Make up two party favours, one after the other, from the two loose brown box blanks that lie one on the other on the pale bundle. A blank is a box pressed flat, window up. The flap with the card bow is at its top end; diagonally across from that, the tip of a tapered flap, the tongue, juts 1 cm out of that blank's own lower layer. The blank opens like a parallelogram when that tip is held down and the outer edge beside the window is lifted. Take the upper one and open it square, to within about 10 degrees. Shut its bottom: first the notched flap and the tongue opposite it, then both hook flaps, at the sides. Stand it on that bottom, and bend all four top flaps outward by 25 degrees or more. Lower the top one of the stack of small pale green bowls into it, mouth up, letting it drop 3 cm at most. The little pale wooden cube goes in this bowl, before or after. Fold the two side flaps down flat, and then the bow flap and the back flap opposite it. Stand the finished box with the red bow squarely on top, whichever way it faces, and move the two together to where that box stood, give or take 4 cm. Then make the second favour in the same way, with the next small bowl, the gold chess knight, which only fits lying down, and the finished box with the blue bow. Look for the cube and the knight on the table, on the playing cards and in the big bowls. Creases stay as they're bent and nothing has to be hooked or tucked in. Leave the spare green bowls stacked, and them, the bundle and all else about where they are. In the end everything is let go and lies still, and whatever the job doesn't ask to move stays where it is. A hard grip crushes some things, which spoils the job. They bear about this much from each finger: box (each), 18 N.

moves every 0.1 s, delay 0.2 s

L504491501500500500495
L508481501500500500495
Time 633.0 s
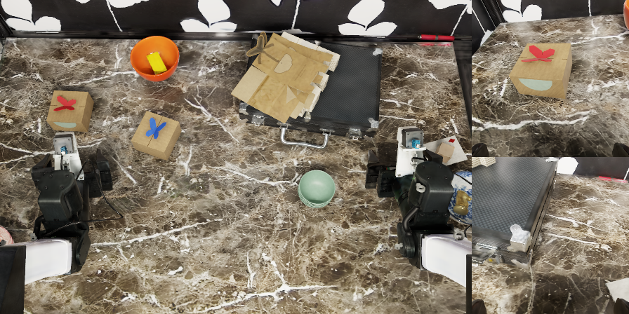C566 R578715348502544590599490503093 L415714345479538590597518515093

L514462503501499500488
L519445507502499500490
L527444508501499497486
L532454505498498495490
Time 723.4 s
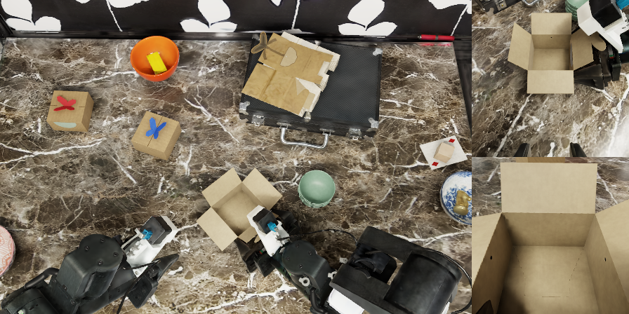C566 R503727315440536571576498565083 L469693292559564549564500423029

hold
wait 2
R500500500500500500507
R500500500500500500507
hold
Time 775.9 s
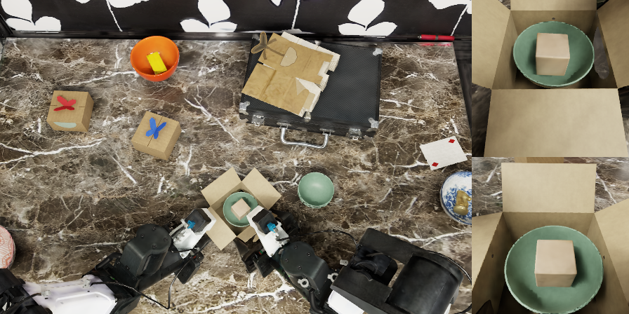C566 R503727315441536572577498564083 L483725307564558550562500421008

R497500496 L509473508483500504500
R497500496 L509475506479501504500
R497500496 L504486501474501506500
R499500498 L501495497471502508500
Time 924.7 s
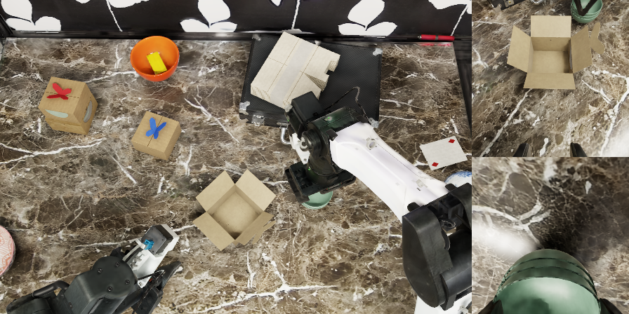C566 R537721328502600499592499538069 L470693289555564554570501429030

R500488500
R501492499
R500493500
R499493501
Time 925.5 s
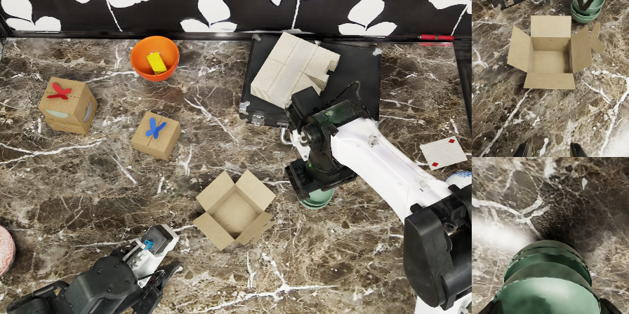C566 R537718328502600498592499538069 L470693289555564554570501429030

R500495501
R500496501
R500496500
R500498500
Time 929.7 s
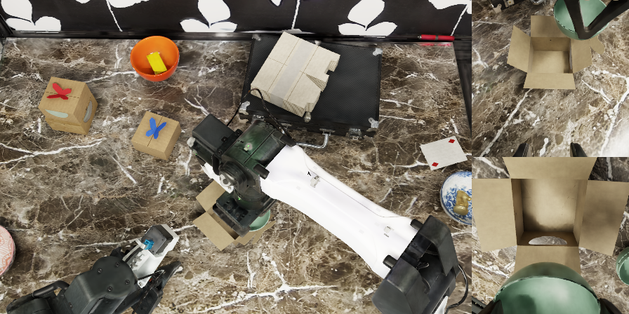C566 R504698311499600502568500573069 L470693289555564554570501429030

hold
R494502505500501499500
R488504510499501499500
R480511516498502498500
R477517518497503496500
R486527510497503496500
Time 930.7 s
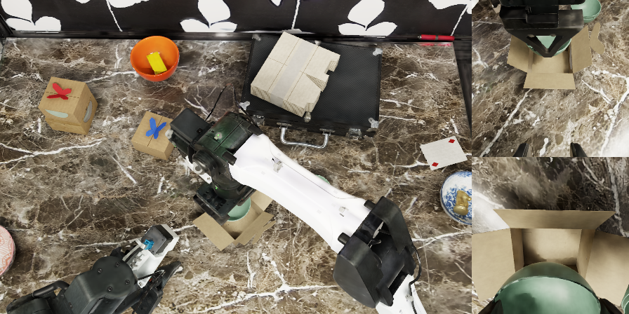C566 R496708317501600500568499573069 L470693289555564554570501429030

R499512500
R500511500
R500510500
R501511499
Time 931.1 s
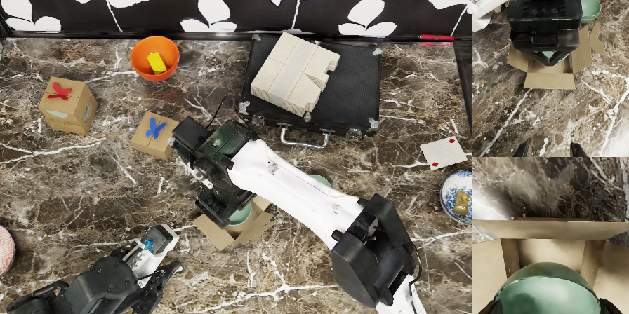C566 R496713317501600500568499573069 L470693289555564554570501429030

R502509498
R502508499
R502508498
R502509498
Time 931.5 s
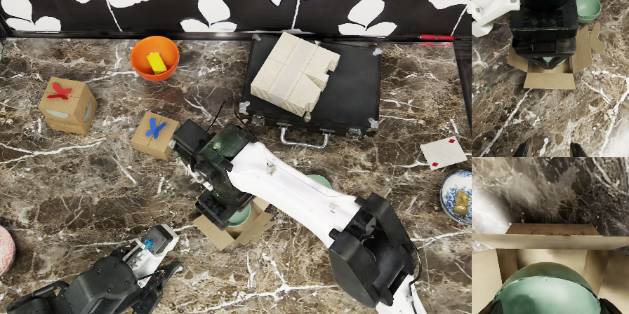C566 R496716318501600500568499573069 L470693289555564554570501429030

R502510498
R502507498
R502505498
R502503498
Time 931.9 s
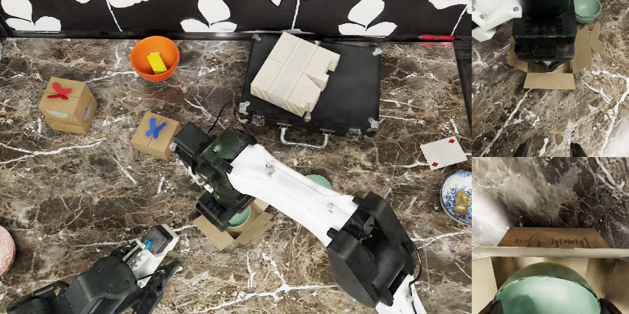C566 R496718318501600500568499573069 L470693289555564554570501429030

R503502498
R504502497
R503502497
R502500498
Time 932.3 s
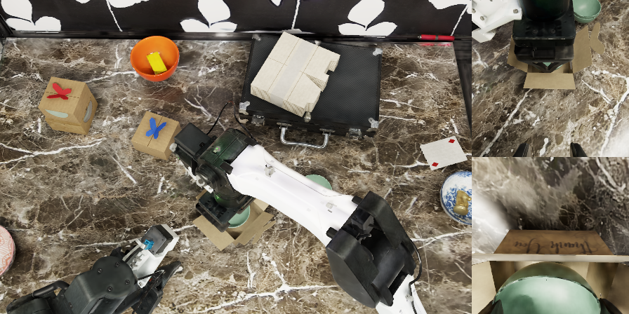C566 R495719318501600500568499573069 L470693289555564554570501429030

hold
hold
hold
hold
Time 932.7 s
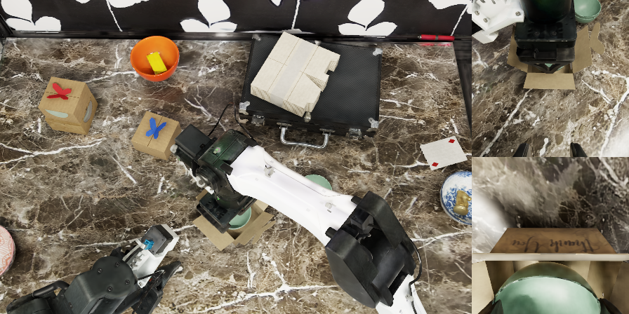C566 R496719317501600500569499572069 L470693289555564554570501429030

R501499500500500500514
R501499500500500500507
hold
hold
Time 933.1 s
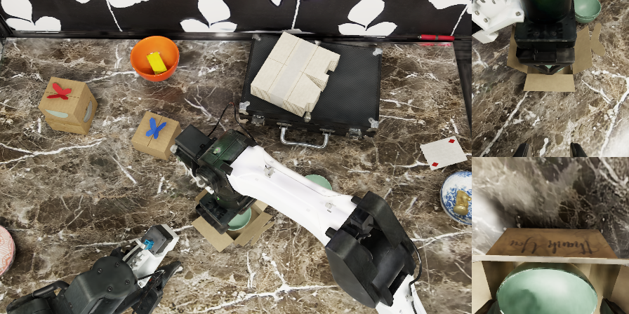C566 R496719317501600500569499572076 L470693289555564554570501429030

R501499501
R501499501
R501499501
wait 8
R501487501
R500474501
R503454501500501501500
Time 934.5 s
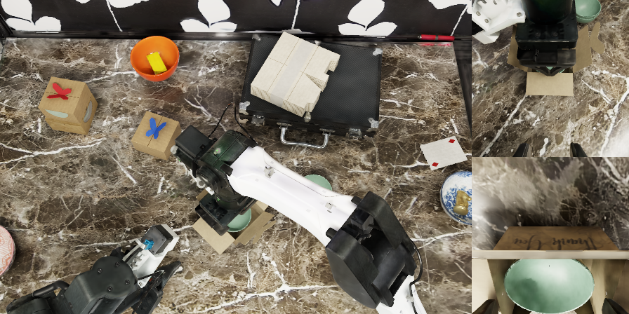C566 R496719317501600500569499572076 L470693289555564554570501429030

R505438501500502502500
R521450499499506502500
R537467496499509501500
R547484496498512499500
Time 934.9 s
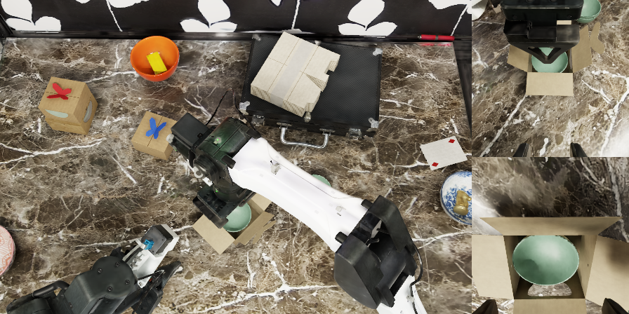C566 R496707318501600502570498572076 L470693289555564554570501429030

R546495499498514499495
R540502502499514501495
R538505503500513502495
R537504505501514503494
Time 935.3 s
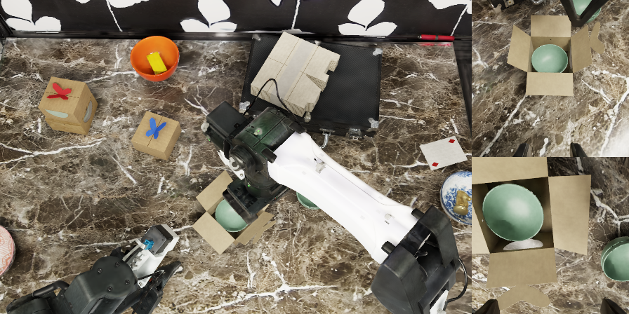C566 R512701316503600501577497564073 L470693289555564554570501429030

R535501507503514504495
R535502507503513505500
R535503507503513504500
R536503507502513504500
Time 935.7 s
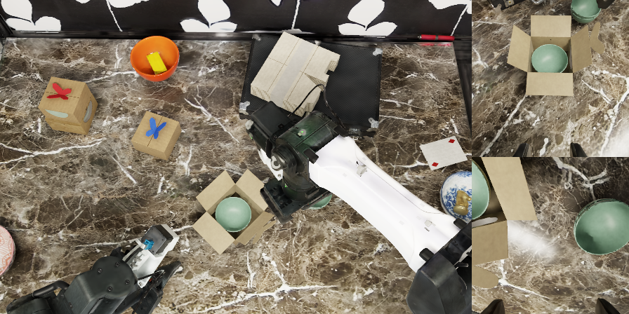C566 R527702315504600500585496552066 L470693289555564554570501429030

R535503507502513504500
R536504507502512504495
R536504506502512503495
R536504506502511503495
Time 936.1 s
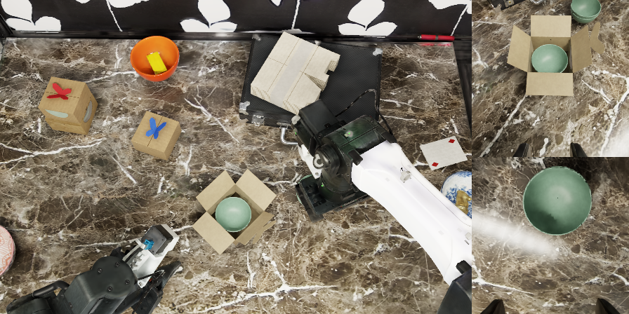C566 R541703315503600501592496539065 L470693289555564554570501429030

R536504506502510503494
R537504507502510503495
R538504507502510503500
R538504507503509503500
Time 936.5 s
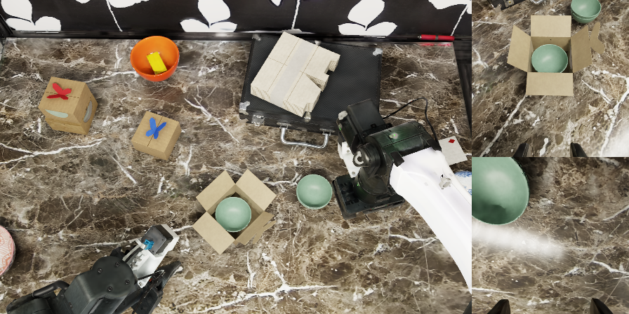C566 R556704315503600502597496524057 L470693289555564554570501429030

R538504506503509503500
R537504506503508503500
R537504507502508503495
R537505507502508503495
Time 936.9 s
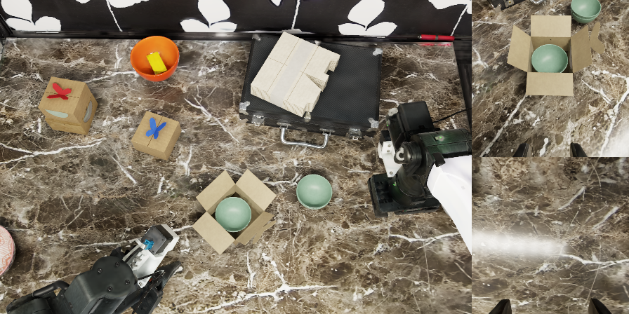C566 R571705314504600503599496510056 L470693289555564554570501429030

R537505507502509503495
R538505507503509504494
R538505507503508504495
R535506508503507504500
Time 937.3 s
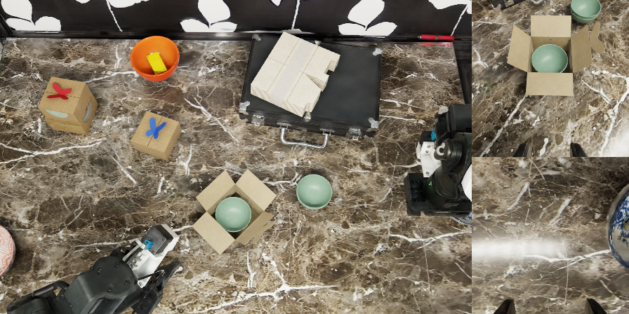C566 R585706314505600503600495496049 L470693289555564554570501429030

R522506508502504504500
R517507509501503504500
R514507509501502504500
R515505510502503504500
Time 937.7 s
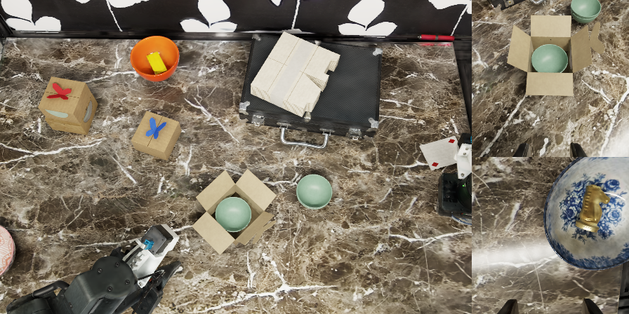C566 R597707313506600504599495485046 L470693289555564554570501429030

R515503511503503504500
R511502512503502504500
R509502513503501504500
R508501514503501504500
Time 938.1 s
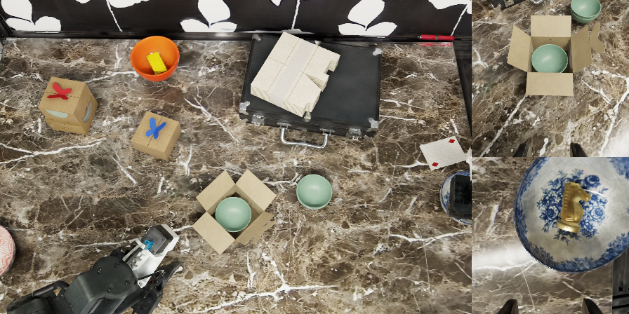C566 R603708312506600503598495480046 L470693289555564554570501429030

R507501514504501504500
R507501514504501504500
R507501513504501504500
R505501513503501504500
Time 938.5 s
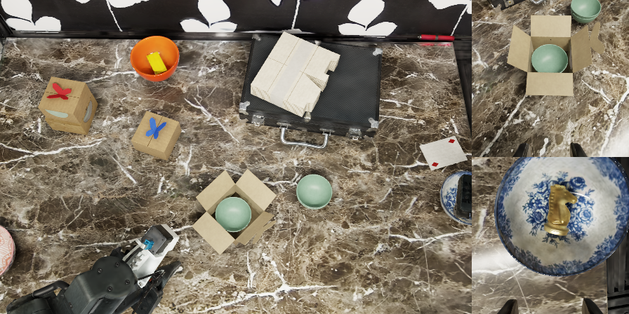C566 R606709312506600503597495478046 L470693289555564554570501429030

R502500513503500504500
R500500513503499504500
R499500513503499504500
R499500513503499504500
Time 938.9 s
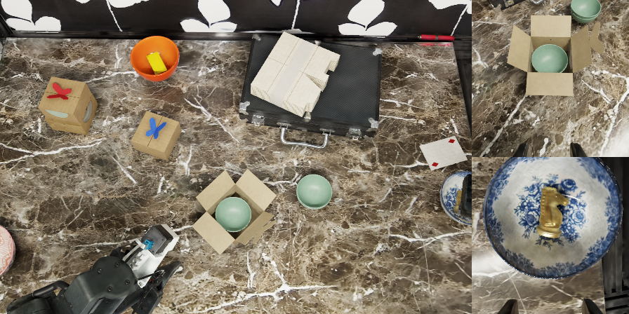C566 R608709312506600503597495476046 L470693289555564554570501429030

R499500512503499504500
R499500510503500503500
R499500506502500502500
R499500504
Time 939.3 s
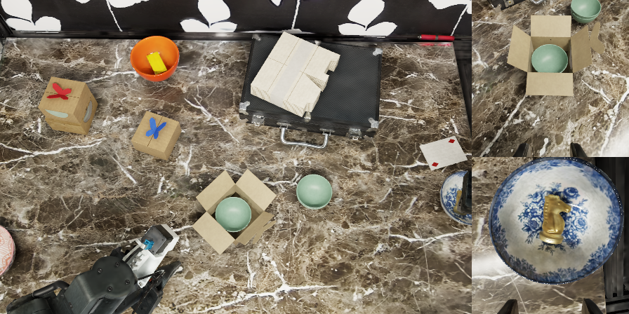C566 R608709314504600504597497477046 L470693289555564554570501429030

hold
hold
hold
hold
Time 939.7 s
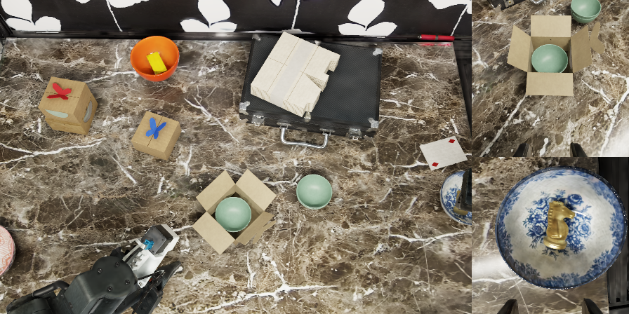C566 R607709315502600506597499477046 L470693289555564554570501429030

R503505505499501500495
R505510511497501500495
R509517520495502501493
R511520524494503501495
R509516520495504500500
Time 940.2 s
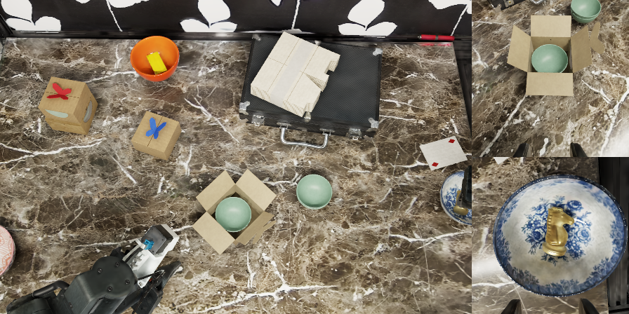C566 R608711317501600504597500477041 L470693289555564554570501429030

R504509510497503499500
R501501501499503499500
R500502498
R500505498
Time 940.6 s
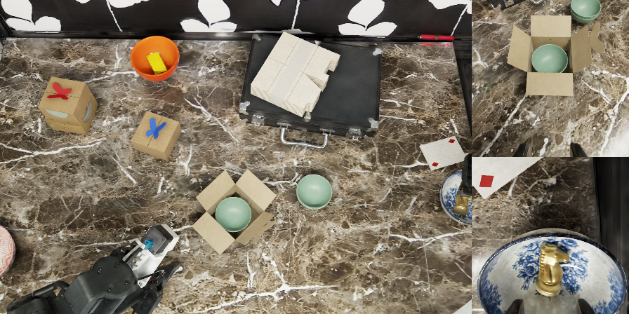C566 R612716324500600500597500475037 L470693289555564554570501429030

R500511498
R499517496
R498521494497501499500
R498521493497501500500
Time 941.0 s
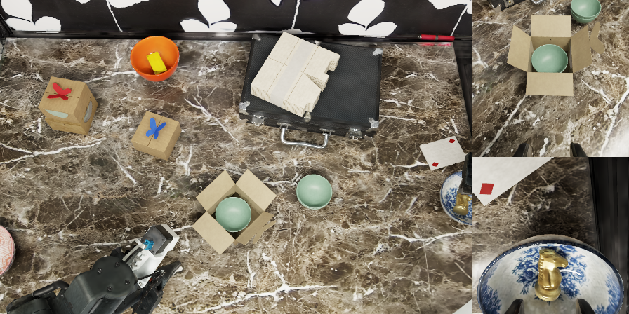C566 R612717325501600502597500475037 L470693289555564554570501429030

R498519494497502500500
R498514494497502500500
R498513494497501499500
R498513493497501500500
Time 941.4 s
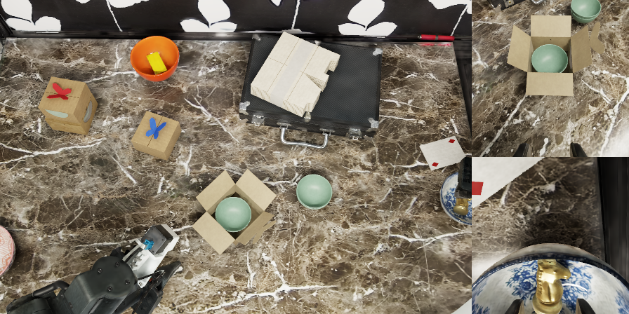C566 R612721325500600502597500474037 L470693289555564554570501429030

R497515492497502500500
R497516492497501500500
R497514492497501500500
R498510493497501500500
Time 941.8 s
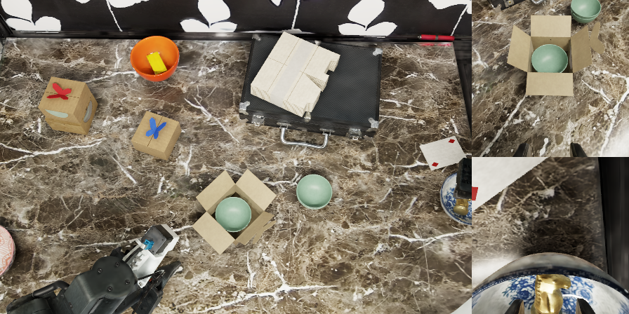C566 R612723325501600502597500474037 L470693289555564554570501429030

R497508493497501500500
R497507493497501500500
R497507492496501500500
R497507491496501500500
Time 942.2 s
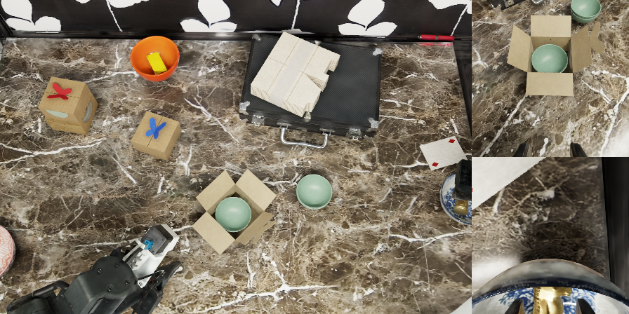C566 R613725325501600502597500474037 L470693289555564554570501429030

R497506492497501500500
R498503494
R499501498
hold
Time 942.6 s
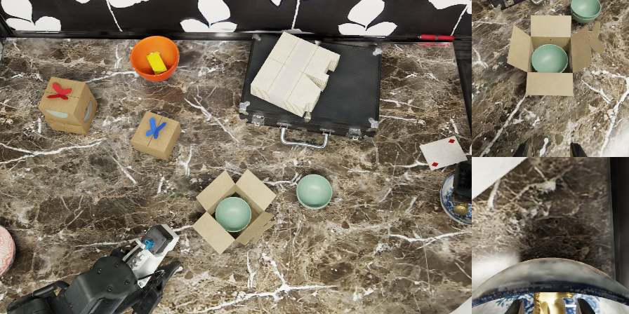C566 R612726324500600500597500474037 L470693289555564554570501429030

hold
R500499500500500499495
R500499500500500500495
R500499500500500500492
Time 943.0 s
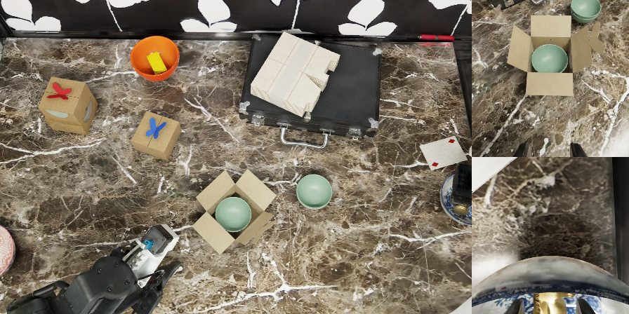C566 R612727323500600500596500473036 L470693289555564554570501429030

R500499500500500500492
R500499500500500500492
R500499500500500500492
R500499500500500500492
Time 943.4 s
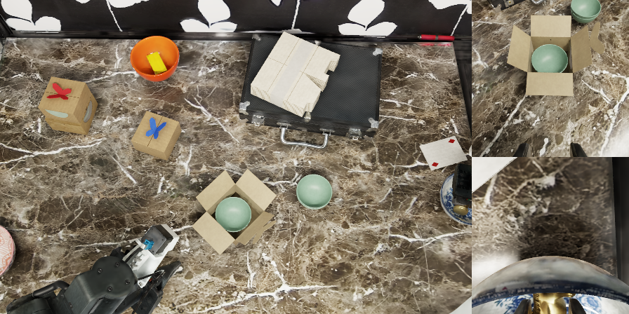C566 R612727323500600500596500473025 L470693289555564554570501429030

R500499500500500500492
R500499500500500500495
R500499500500500500506
hold
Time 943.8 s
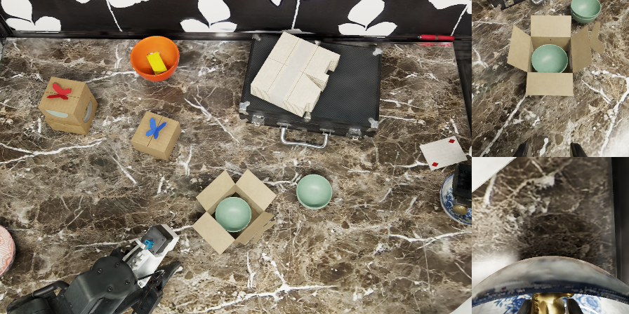C566 R612727323500600500596500473023 L470693289555564554570501429030

hold
R500487500
R499474500
R496453500
R493436501502498500500
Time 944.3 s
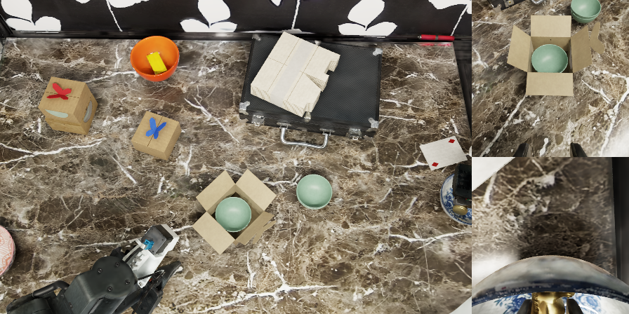C566 R612726323500600499596500473023 L470693289555564554570501429030

R480441498503494500500
R467456492502491500500
R458473487500489502500
R456485488499489502500
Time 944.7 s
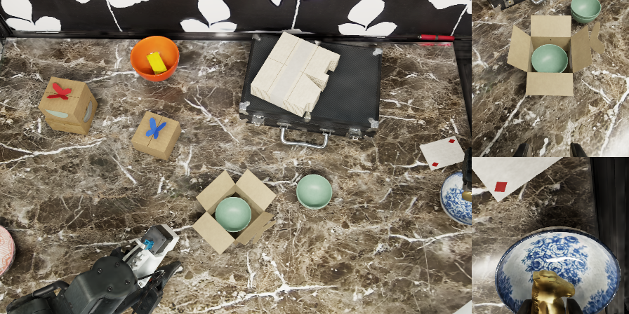C566 R609710325501600502597499476023 L470693289555564554570501429030

R456492488500489502500
R455495489501489502500
R470496493502493502500
R471495495503494501500
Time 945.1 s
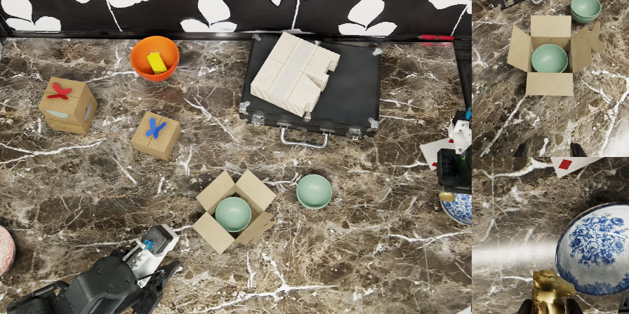C566 R594705323501600502600500491023 L470693289555564554570501429030

R467496495503493502500
R458496494504490502500
R468495497504493502500
R470495499505494502500
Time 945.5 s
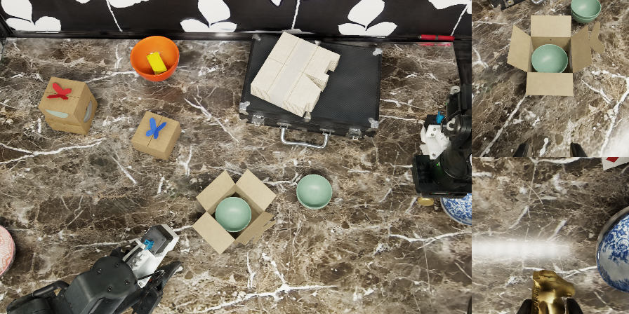C566 R584705321500600502600500501023 L470693289555564554570501429030

R467495499505493502500
R459496497505490502500
R468496499504493502500
R470495499504494503500
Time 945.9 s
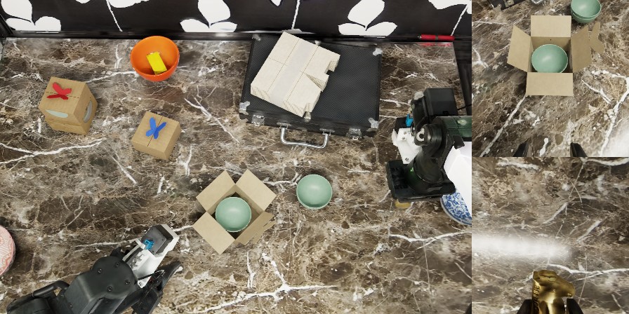C566 R572704320499600504599500512023 L470693289555564554570501429030

R468495499505494503500
R459495498505491503500
R467495500505493503500
R469494501505493503500
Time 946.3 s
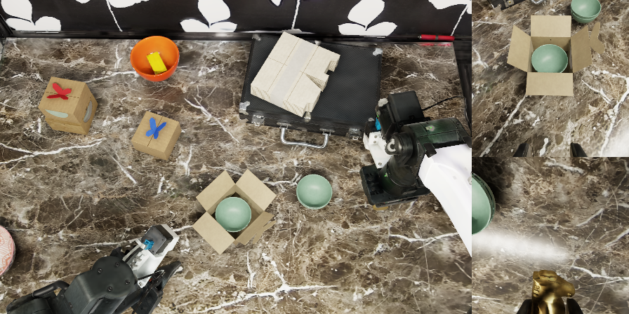C566 R561704318498600505598501522023 L470693289555564554570501429030

R466494502505493503500
R457493501506491503500
R466493504505493503500
R466494506505493503500
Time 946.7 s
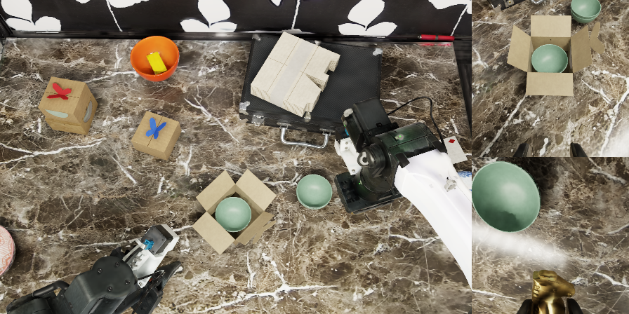C566 R550703316497600506595501532023 L470693289555564554570501429030

R464495507505493503500
R456495505505490503500
R465495505505493503500
R466495506505493503500
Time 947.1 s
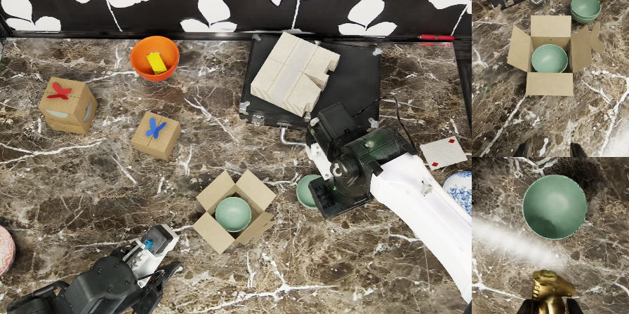C566 R539702315495600508591501542023 L470693289555564554570501429030

R464495506505493502500
R455494505505490503500
R465496504504493502500
R466495505504493503500
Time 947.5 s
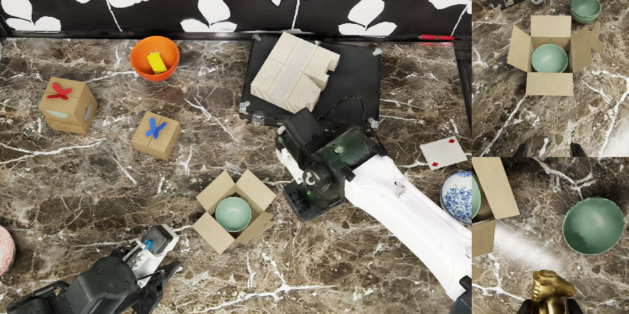C566 R528702315493599509586501552023 L470693289555564554570501429030

R464495505505492502500
R458494504505491503500
R465496502504492502500
R471497504503494502500
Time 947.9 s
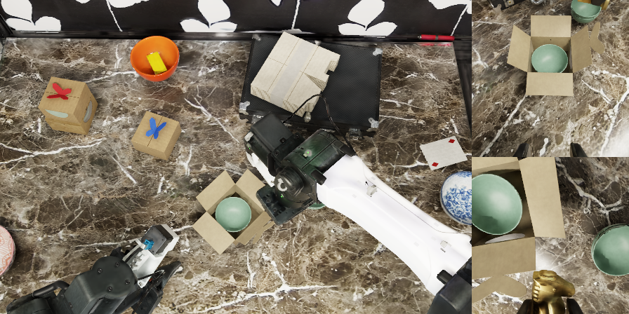C566 R516701314491599511580501560023 L470693289555564554570501429030

R475496506504495502500
R476496505504495502500
R479497503503495501500
R481497504503495501500
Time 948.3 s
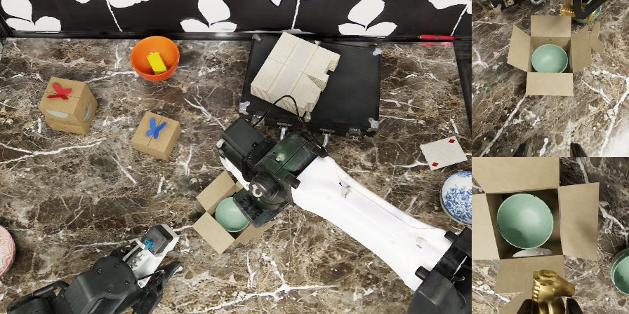C566 R508701314489599512575500566023 L470693289555564554570501429030

R484498505502496501500
R487498504502496501500
R488498503502496501500
R487498503502496501500
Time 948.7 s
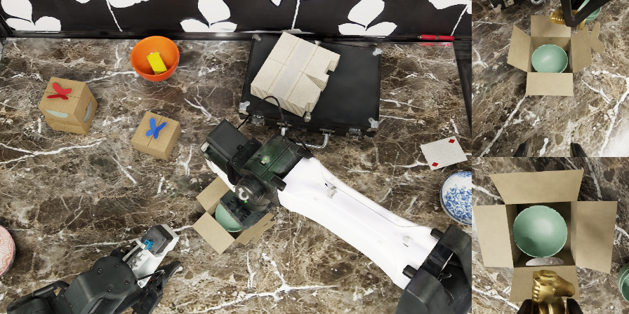C566 R503700314488598513573500569023 L470693289555564554570501429030

R486498503503496501500
R489498504502496501500
R492498505502497501500
R494498506502498501500
